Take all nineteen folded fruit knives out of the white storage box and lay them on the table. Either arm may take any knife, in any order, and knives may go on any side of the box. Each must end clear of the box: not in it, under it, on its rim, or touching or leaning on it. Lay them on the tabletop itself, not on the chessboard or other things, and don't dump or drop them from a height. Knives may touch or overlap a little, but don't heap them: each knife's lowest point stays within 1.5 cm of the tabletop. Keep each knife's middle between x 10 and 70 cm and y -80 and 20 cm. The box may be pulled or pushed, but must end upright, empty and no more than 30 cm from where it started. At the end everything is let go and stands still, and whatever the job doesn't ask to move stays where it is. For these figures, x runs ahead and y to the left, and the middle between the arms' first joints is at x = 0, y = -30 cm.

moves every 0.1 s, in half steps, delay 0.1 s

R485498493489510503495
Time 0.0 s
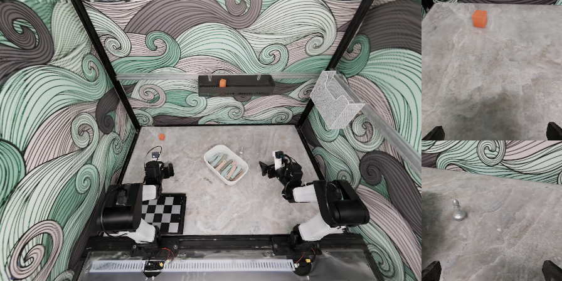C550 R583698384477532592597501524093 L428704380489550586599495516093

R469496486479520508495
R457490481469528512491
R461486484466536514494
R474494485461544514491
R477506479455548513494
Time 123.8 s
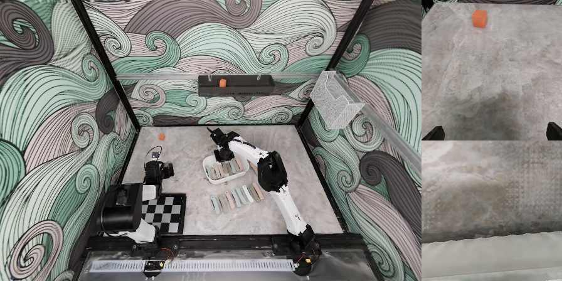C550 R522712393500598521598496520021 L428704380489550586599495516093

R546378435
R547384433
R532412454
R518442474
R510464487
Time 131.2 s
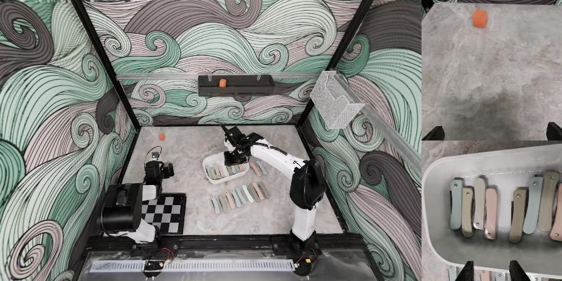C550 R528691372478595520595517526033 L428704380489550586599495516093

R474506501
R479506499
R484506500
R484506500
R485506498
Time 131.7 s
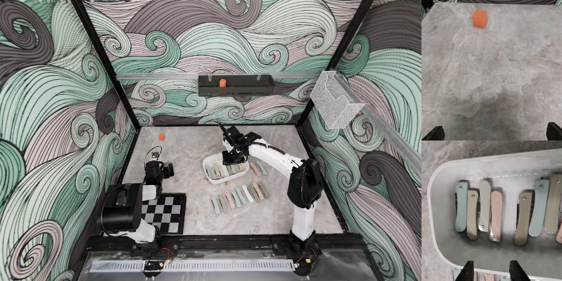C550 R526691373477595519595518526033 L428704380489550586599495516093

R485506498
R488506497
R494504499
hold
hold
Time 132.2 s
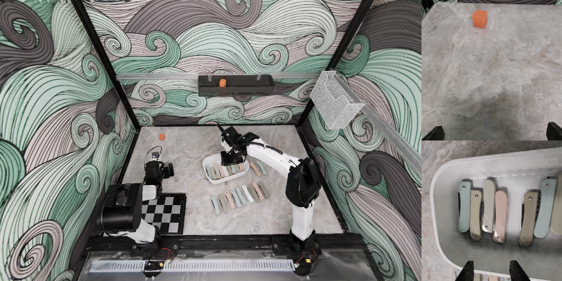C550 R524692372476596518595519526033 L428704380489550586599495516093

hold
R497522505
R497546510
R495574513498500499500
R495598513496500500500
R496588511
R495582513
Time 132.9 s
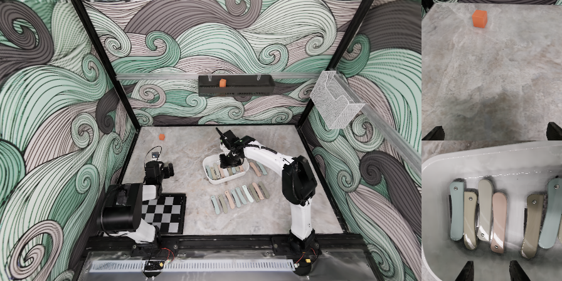C550 R523702373477596515595519525033 L428704380489550586599495516093

R495576516503500502500
R497574517
R500574512
R502560508
R502546508
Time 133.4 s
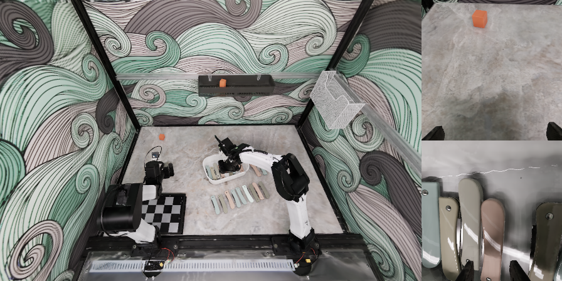C550 R522716374478596514595519525033 L428704380489550586599495516093

R502528508
R503518507
R507516504
R509516501
R510518499
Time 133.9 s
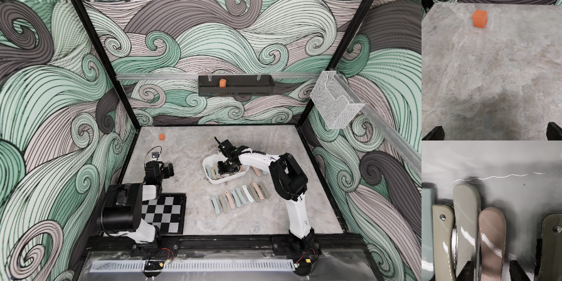C550 R521718375476596516595520526033 L428704380489550586599495516093

R510516499
R511518497498502499495
R510516495498502496495
R511516493
R513516494
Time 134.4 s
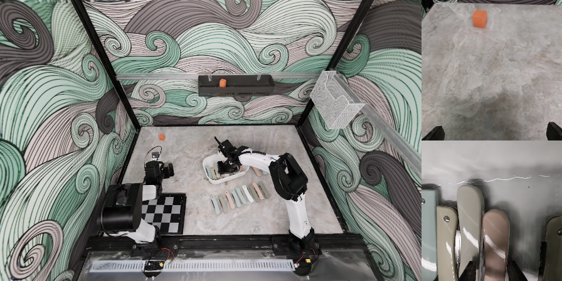C550 R520718375474595516594521526030 L428704380489550586599495516093

R515516495
R513516494
R511516493496500495494
R511516493496500495494
R513516494497500493500
R514516492497500493500
R514516492497500493500
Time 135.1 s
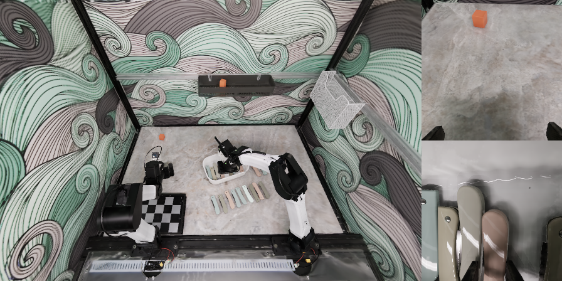C550 R520718376473595516594522526025 L428704380489550586599495516093

R514516492497500493500
R512516491497500493493
R512516491497500493493
R512516491497500493500
R511514493497500493500
R511514493497500493500
R511514493497500493500
R511514493497500493481
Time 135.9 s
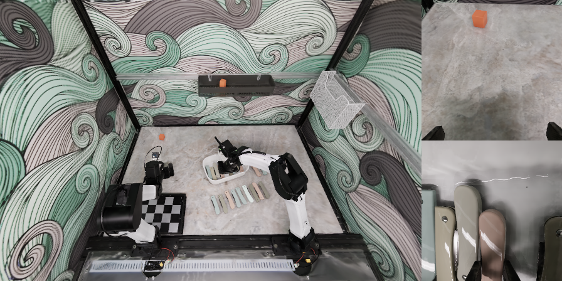C550 R520719376474595516594522526020 L428704380489550586599495516093

R511512493497500493481
R511512493497500493482
R511512493497500493482
R511490493497500493482
R510468492497500493490
R511428493
R514388497
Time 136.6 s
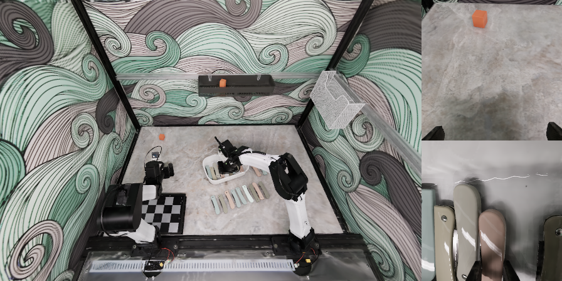C550 R521718375475596515595521525020 L428704380489550586599495516093

R523360486
R532342475509500505490
R541348459509500508490
R544364454509500508490
R533412464504498505490
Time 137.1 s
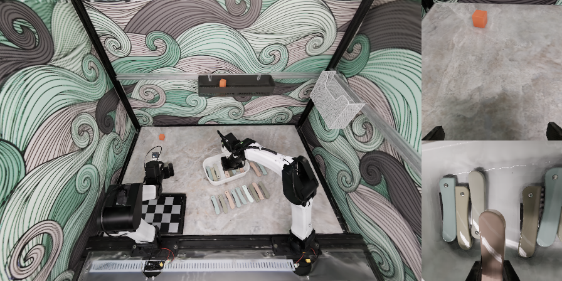C550 R526701370477596514595519524020 L428704380489550586599495516093

R518450478
R506468494
R503468499505498503490
R501466503507498504490
R500466504507498504490
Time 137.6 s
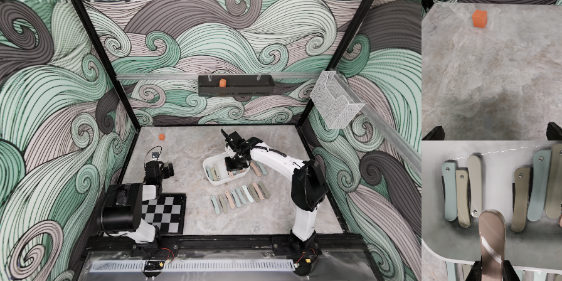C550 R530696366479597512595518524020 L428704380489550586599495516093

R497466505508498507490
R497466505508500507490
R496468507508500507490
R494478506504500505490
R494492506
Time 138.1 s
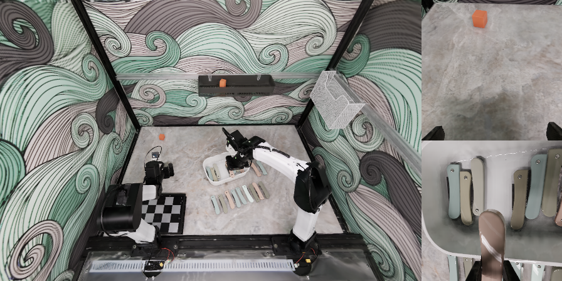C550 R530693366477596515595519525020 L428704380489550586599495516093

R495500504
R497504501
R498506499
R498506499
R498506499
R498506499
R500506500
R500506500
R500506500
R500506500
R500506500
R500506500
R500504500
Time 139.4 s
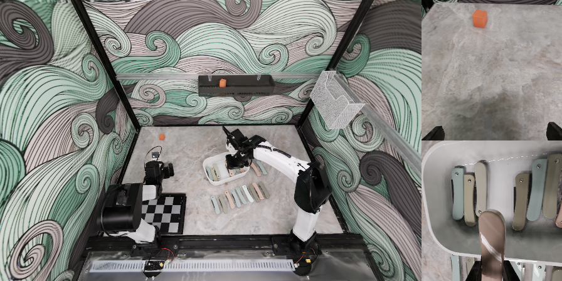C550 R529692366476596515595520526020 L428704380489550586599495516093

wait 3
R484500476503500495490
R467500450503500490490
R470500449503500490490
R466500433504500489490
R474500431505504484490
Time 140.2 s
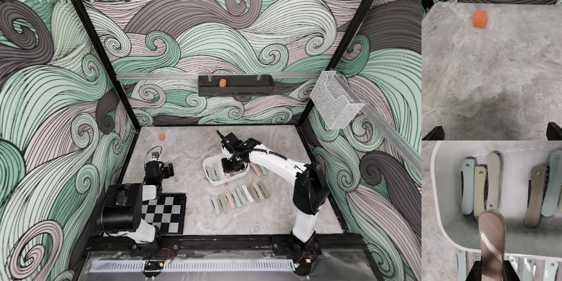C550 R524692361478596514594518528020 L428704380489550586599495516093

R474496423509506482490
R481488442508506486490
R485488444508508486490
R486488442508508486490
R477488433512508484490
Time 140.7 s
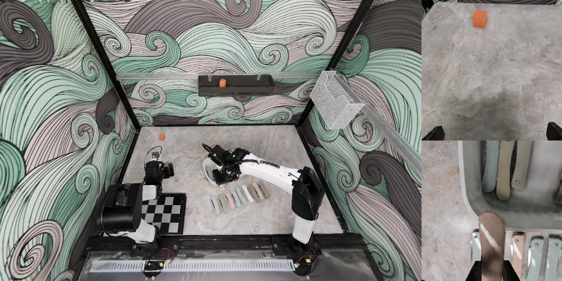C550 R516694348486598515595510530020 L428704380489550586599495516093

R481484446510506487490
R478494452510506487490
R480510455511508486490
R475526445511508481490
R473550440508506484490
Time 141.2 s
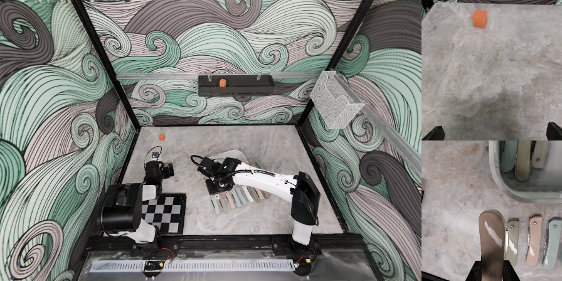C550 R510693338491598518595504530020 L428704380489550586599495516093

R476562451507506488490
R488562469509508493490
R496576484510508495490
R499588490509508496490
R498566496509506496490
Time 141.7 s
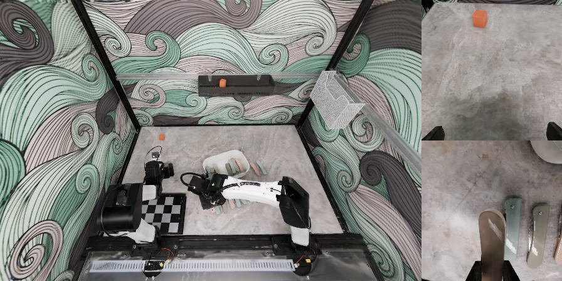C550 R505705327497598518595497530020 L428704380489550586599495516093

R497558501508504498490
R497550505509502501490
R501548503509502501490
R506548501508502498490
R505532503508502498514
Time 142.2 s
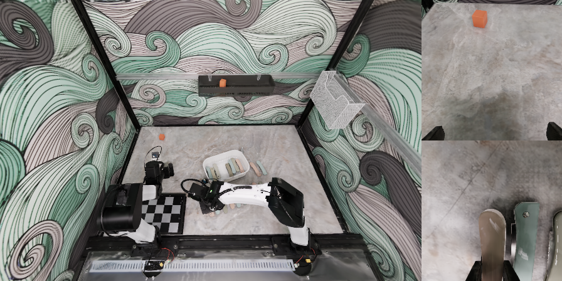C550 R504716326497598518596497529020 L428704380489550586599495516093

R505516503508502498509
R506508501509502496507
R509506501508502495500
R512504500508502495500
R512502500506502494500
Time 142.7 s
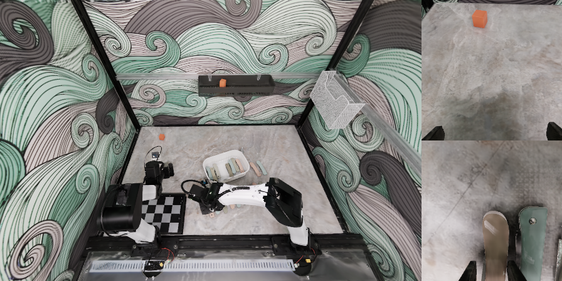C550 R504718327496598519596498528028 L428704380489550586599495516093

R512472500506500494500
R512442500505500496500
R513402517
R514366534505500503500
R527362568505502510504
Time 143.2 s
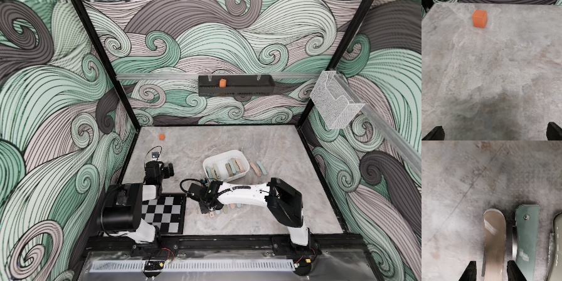C550 R503713327498598520596497528028 L428704380489550586599495516093

R545374592502502515500
R555418598499500513500
R549450585496496511500
R534466572496490511500
R515470542498490511500
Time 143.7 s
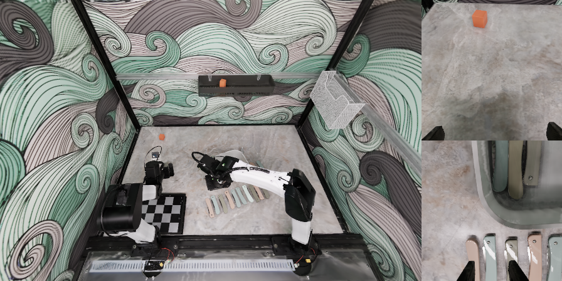C550 R511697346491597521597505522031 L428704380489550586599495516093

R509470547499490513500
R510472553501490514500
R511472563500492516500
R507480551502494513500
R500486542500494512500
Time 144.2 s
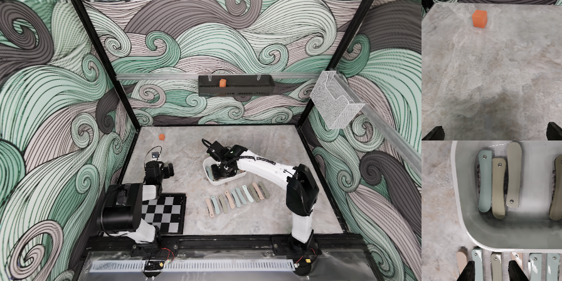C550 R515694356485597519597510524031 L428704380489550586599495516093

R497492533501492510500
R497492533499494509500
R501490533501496510500
R500488531502496508500
R498490522500496507500
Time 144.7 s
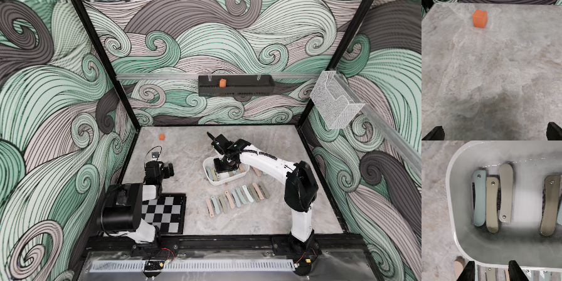C550 R517693364481596519596515524031 L428704380489550586599495516093

R494490522500496507500
R497492521500496507500
R499494521501496505500
R500492519501496505500
R496492514501496505500
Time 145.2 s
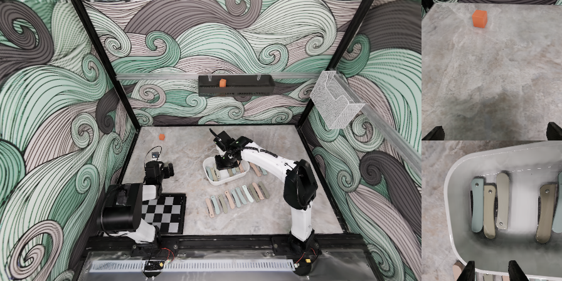C550 R518693367479596518596517524031 L428704380489550586599495516093

R494492510501496505500
R494494506
R494494506
R494494506
R494494506
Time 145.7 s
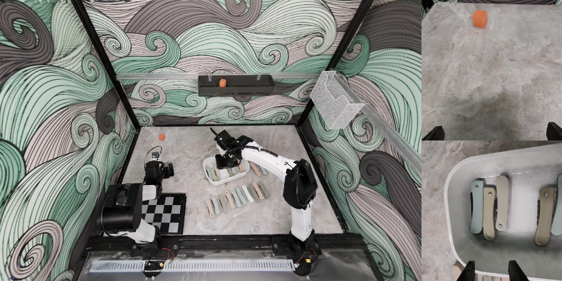C550 R518692368478596518595517525031 L428704380489550586599495516093

R494494506
R494496506
R497496505
hold
hold
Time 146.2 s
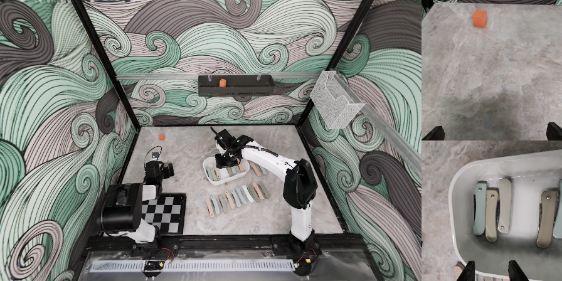C550 R517692369476595518595519526031 L428704380489550586599495516093

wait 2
R498522508
R494546517497498498500
R491572527495498497500
R491588530492496498500
R491572527496496500500
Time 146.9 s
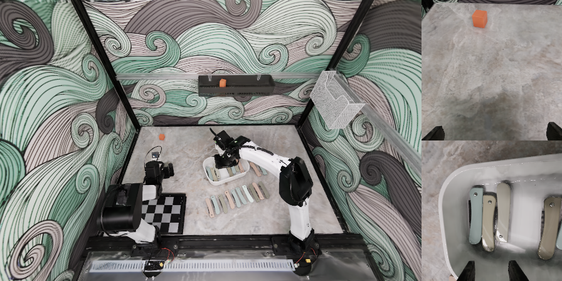C550 R516699372477596516595518526031 L428704380489550586599495516093

R490566524
R489566519
R490570513
R498578503
R504566498
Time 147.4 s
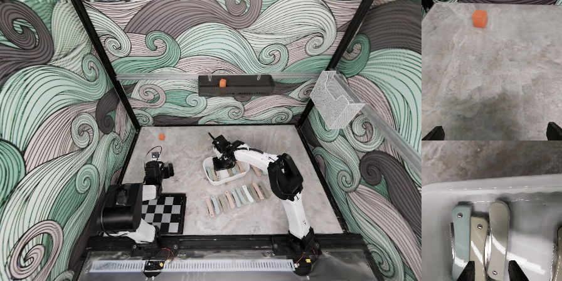C550 R514712377476596516594519527031 L428704380489550586599495516093

R504552498
R505530499
R508520498
R511520493
R512520488493500496500
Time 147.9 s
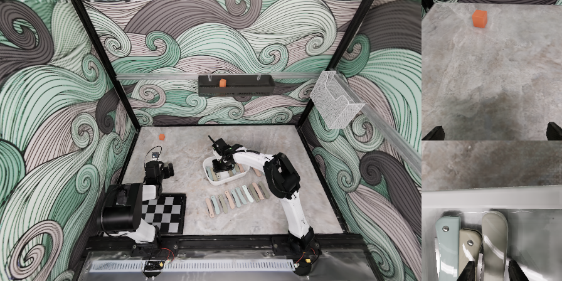C550 R514718378475595517594520528031 L428704380489550586599495516093

R511520486493498496500
R511520486493498496500
R510518487494500494496
R510518487494500494500
R510518487494500494500
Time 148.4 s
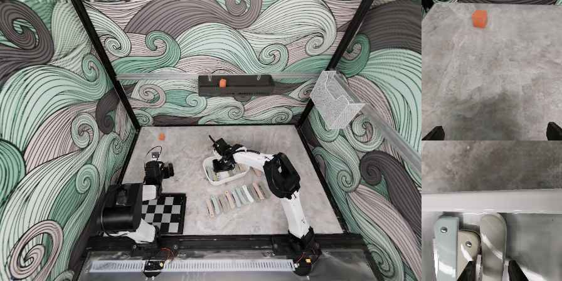C550 R514718378474595516594521528030 L428704380489550586599495516093

R510518487494500494500
R510516487494500494500
R510516487496500495500
R509516489496500495494
R510516487496500495494
R512516488495500492500
R511514490497500493500
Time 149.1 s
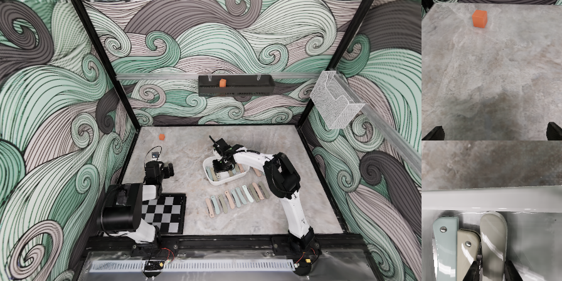C550 R514719378473595516593522528023 L428704380489550586599495516093

R510512492497500493500
R510512492497500493500
R510512492497500493495
R511512493497502493495
R509512493496502495500
R509512493496502495500
R509510493
R507510492496500495480
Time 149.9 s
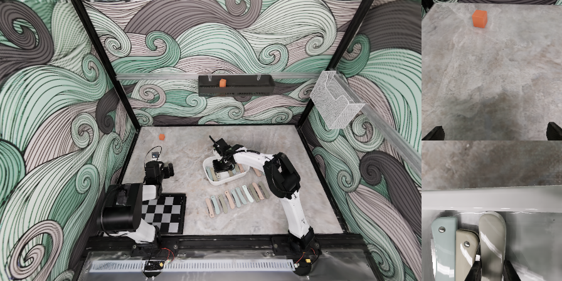C550 R514719378473595516593521528021 L428704380489550586599495516093

R509510493496500495480
R509510493496502495481
R509508493496502495481
R509486493496500495481
R509464493
R516424493
R518386497
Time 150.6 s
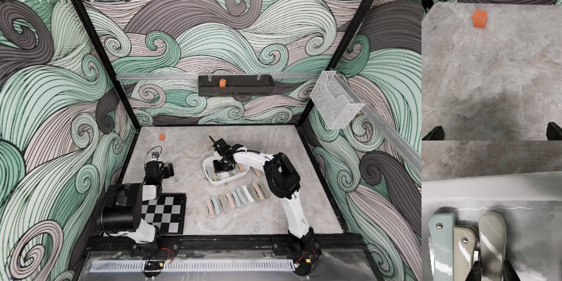C550 R515718377476596513594520528020 L428704380489550586599495516093

R526360488505500503490
R531338484513500510490
R520350494518500513490
R520360491520500514490
R521382485518500513490
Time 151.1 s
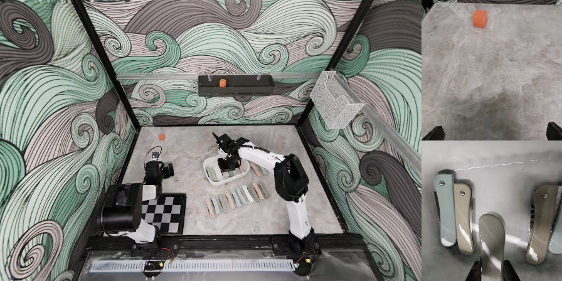C550 R523705370482598507595516526020 L428704380489550586599495516093

R515408490515500514490
R503418502515500514490
R491426518519500516490
R485432521519498516490
R484432523520498517490
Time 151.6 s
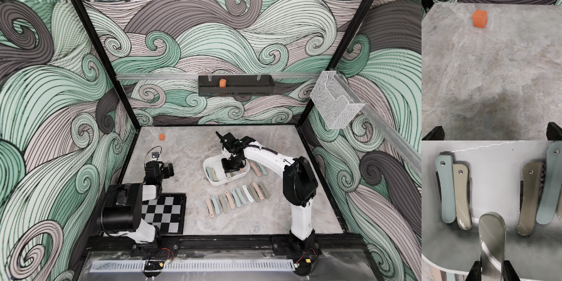C550 R527700365483598506595515526020 L428704380489550586599495516093

R483432525520498517490
R484436523520500517490
R484446523517500515490
R486466520513500510490
R490486513506500506490
